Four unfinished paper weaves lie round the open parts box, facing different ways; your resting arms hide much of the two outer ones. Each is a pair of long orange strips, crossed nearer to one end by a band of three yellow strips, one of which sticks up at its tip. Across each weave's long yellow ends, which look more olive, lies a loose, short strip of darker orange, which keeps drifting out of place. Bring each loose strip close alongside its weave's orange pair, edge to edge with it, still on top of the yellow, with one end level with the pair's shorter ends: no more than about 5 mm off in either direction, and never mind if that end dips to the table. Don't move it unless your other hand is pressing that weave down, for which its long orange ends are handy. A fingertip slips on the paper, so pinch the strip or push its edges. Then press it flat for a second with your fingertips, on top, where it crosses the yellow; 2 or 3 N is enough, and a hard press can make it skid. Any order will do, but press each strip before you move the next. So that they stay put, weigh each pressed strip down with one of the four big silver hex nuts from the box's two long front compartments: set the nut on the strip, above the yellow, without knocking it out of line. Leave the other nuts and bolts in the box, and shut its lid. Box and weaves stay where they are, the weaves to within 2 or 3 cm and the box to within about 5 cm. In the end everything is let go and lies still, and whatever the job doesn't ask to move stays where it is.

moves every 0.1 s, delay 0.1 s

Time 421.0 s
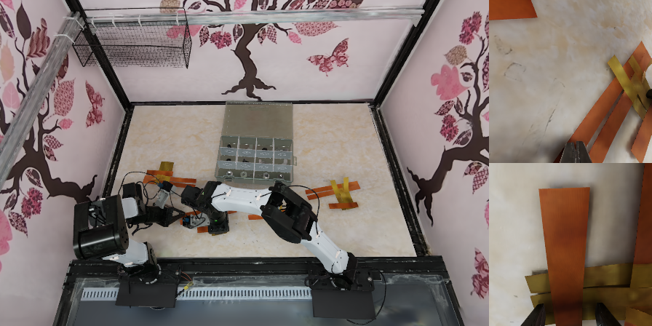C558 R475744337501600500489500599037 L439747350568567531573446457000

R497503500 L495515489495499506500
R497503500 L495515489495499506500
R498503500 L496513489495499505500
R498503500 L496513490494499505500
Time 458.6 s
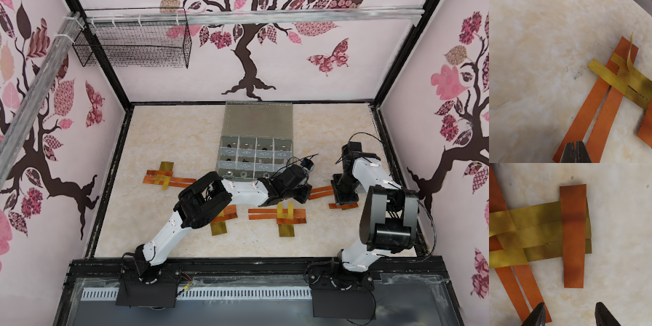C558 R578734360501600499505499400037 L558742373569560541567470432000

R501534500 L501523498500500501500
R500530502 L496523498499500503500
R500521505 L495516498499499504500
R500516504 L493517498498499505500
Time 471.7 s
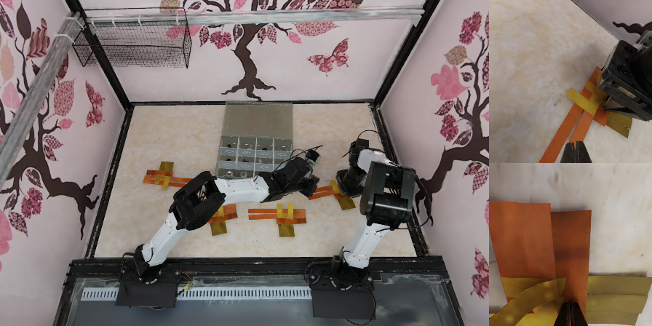C558 R587740370501600497522497403000 L561721374574552543564467431000

R499418507505498499500 L450511503484494516540
R485438500502490499540 L425522506477490522529
R472459495499481499540 L407525510473487526505
R450477495499466499531 L396526510471484528500
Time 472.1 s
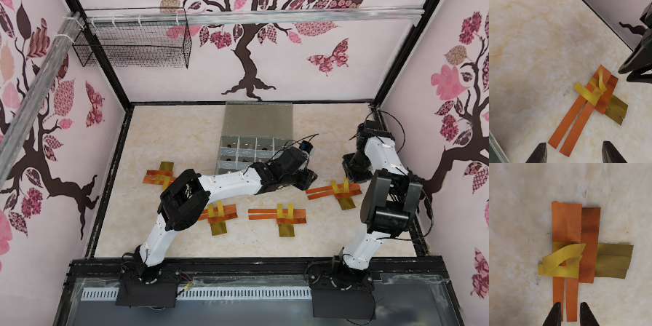C558 R587724374502600503526502403025 L550717375565563542571467438042

R438482501501455498506 L393527504470483529500
R432482506504448498500 L393530497469483530500
R430483508505445498500 L393530493469483531500
R432483509506445497500 L393525493470481531500
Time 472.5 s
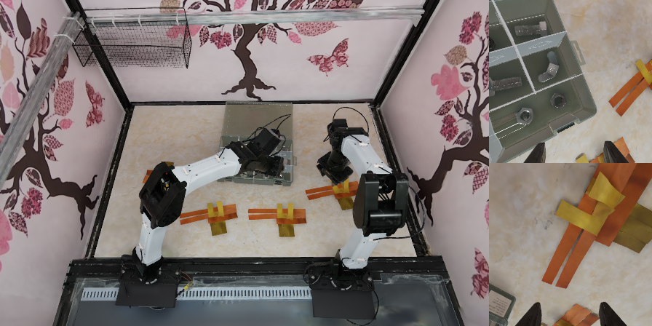C558 R566723373502600500566499425043 L521719382542584535588473461043

R432483513507444497500 L394517494472480531500
R441486514506450497500 L403512493476482528500
R449490513504457497500 L412512490479484527500
R469496510504471498500 L435522487483489522500
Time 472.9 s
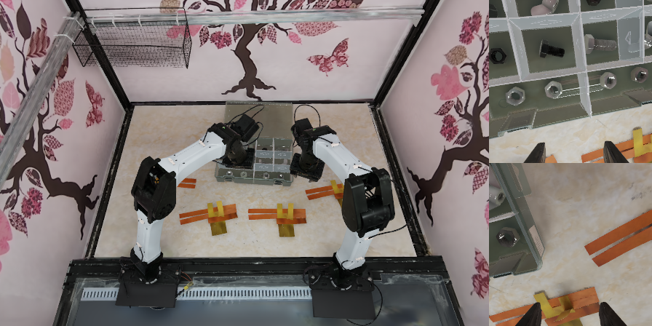C558 R544721373502600505596499471043 L493720384515596522598488484043

R483498509504482499500 L455528485486493517500
R493497507504490500500 L473529486490496512500
R496496507503495500500 L480530487490497509500
R498496505502497501500 L484527488491498508500
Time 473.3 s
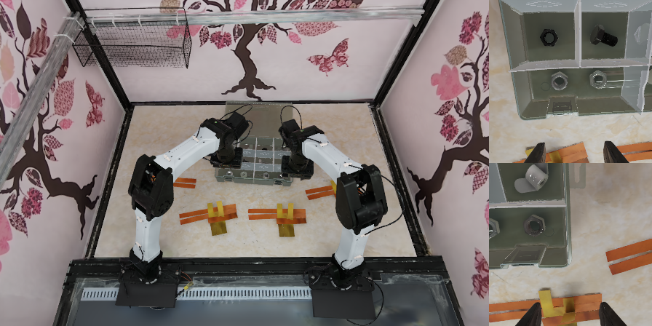C558 R538722374503600507599498490043 L482722384504599516600497491043

R498496504 L486522491492498507500
R497495504 L488521490493499506500
R497495504 L487521490492499507500
R497495504 L487521490492499507500
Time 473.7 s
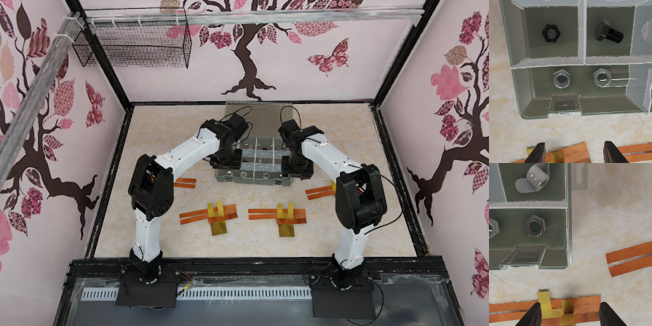C558 R538723374503600506600498491043 L482723383503599516600498492043

R498495504 L487519491493498507500
R498495504 L489519491493499506500
R498495503 L490516491494499505500
R497495503 L493509494496499503500
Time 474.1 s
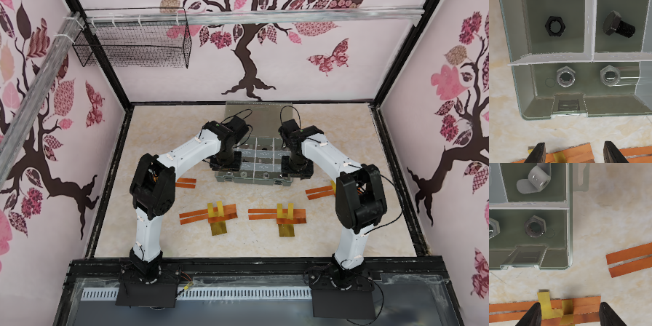C558 R538722375503600507600498492043 L480728382499599511600502492043

R498496502 L496502498
R499497501 L498499500
hold
hold
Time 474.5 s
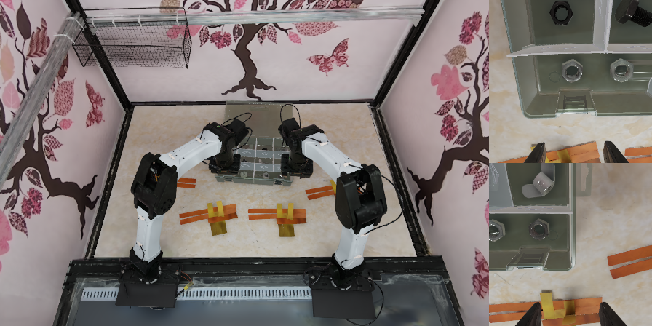C558 R538722375502600508600499492043 L479729381498600510600503492043

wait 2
L501499506
L501500511
L502510524
L504519536
L505531532
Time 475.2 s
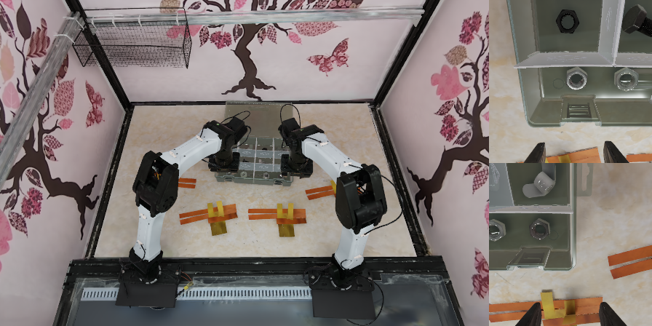C558 R538722375502600508600499492043 L478731384497600509600503495043

L506537523
L507531513502503498500
L508525508503503498500
L508520507503503498500
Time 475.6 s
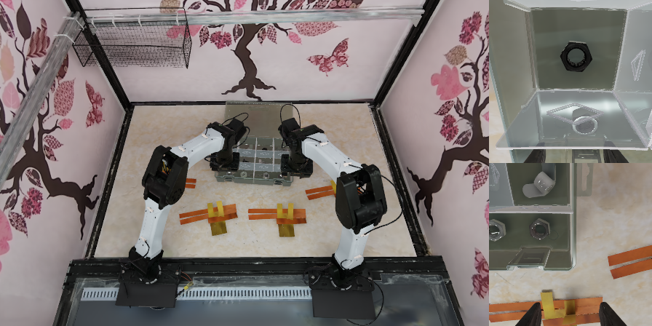C558 R538722375502600508600499492043 L478741390496600507600505496043

L507517506502503498500
L507513505502503498500
L506509504502502498500
L506506503501502498500
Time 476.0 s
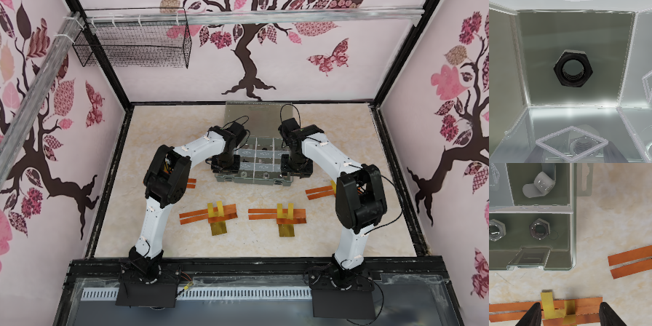C558 R538722375502600508600499492043 L478745390496600508600504495043

L506504503
L506503503
L505503503
L505503503
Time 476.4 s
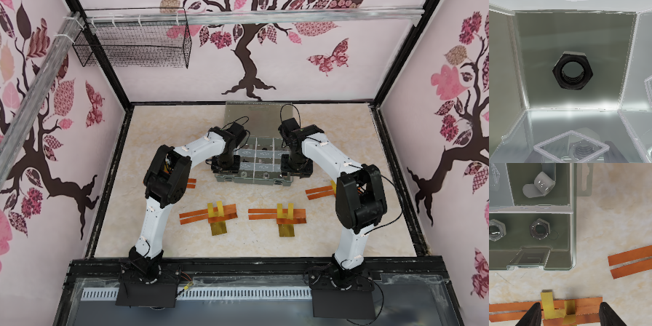C558 R538722375502600508600499492043 L478746391497600509600504495043

L505502502
L504501501
L504499501
L503499501
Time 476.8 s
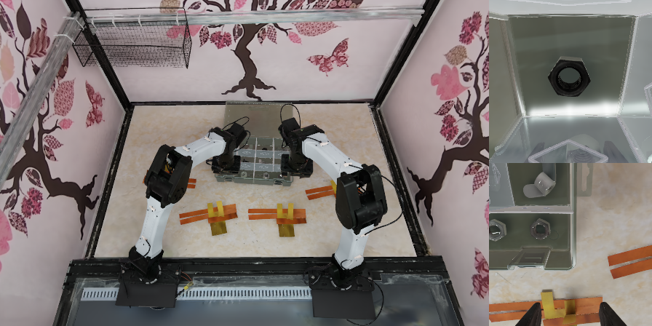C558 R538722375502600508600499492043 L478747391497600509600504494043

L502499500
L502499500
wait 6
L500499500500500501473
L499500500500500501473
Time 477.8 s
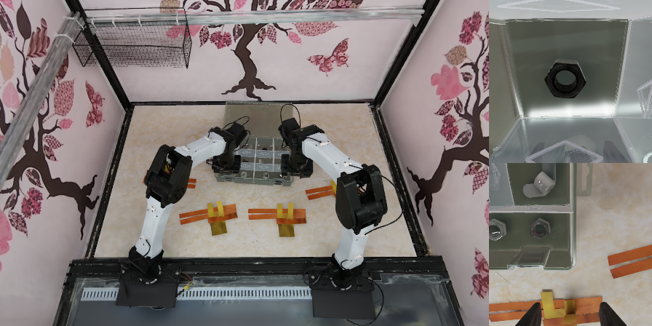C558 R538722375502600508600499492043 L479747392498600510600503494031

L499500500500500501485
L498501499500500501493
L499501498500500500493
L499500498500500500493
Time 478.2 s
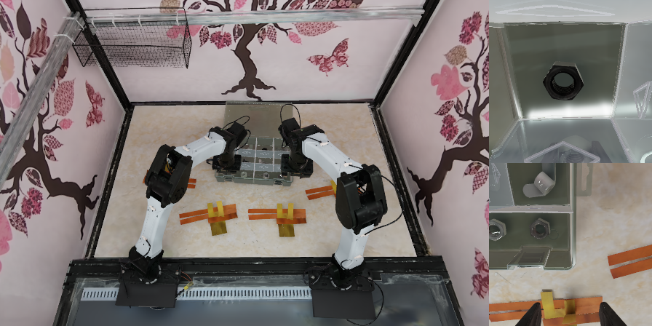C558 R538722375502600508600499492043 L479747392498599510600503494024

L498500499
L498500499
L499500498
L499500498
L499500498
L498500499
hold
L499500498
L499500498
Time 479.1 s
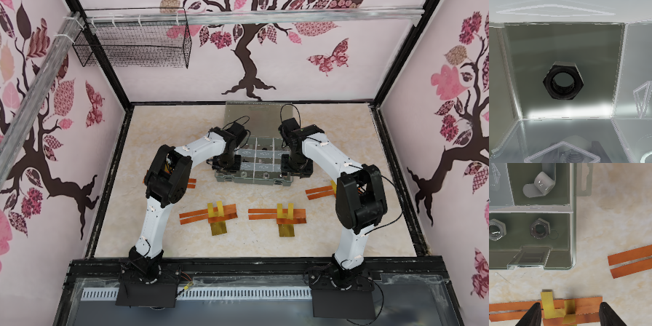C558 R538722375502600508600499492043 L479747392498599510600502494024

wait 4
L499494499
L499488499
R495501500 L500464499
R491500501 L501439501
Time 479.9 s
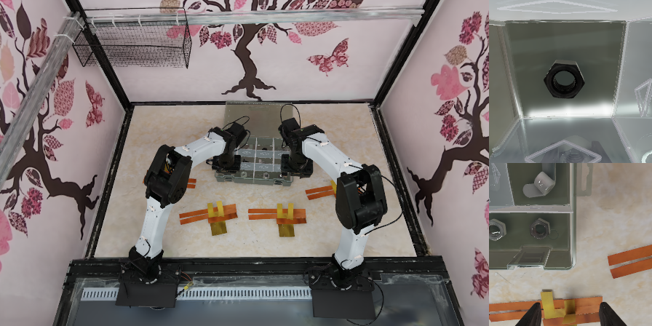C558 R538722375502600508600499492043 L478746390497600508600504494024

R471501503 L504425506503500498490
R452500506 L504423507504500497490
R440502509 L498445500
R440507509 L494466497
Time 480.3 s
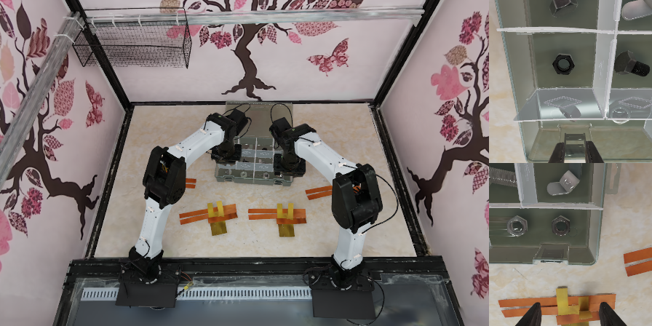C558 R528720376500600509600500494043 L480729393499599510600502494014

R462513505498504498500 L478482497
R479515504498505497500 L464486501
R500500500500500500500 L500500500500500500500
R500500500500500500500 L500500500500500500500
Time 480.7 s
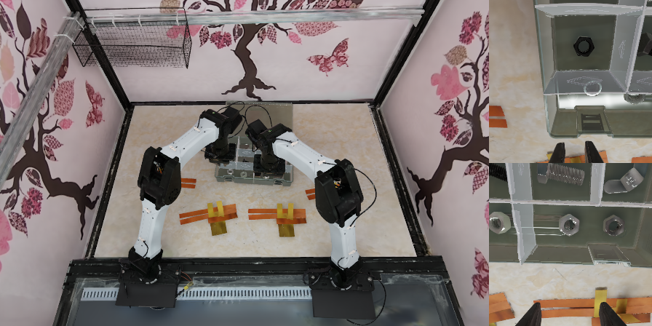C558 R515722376500600509600500495043 L473727390495600505600505494014

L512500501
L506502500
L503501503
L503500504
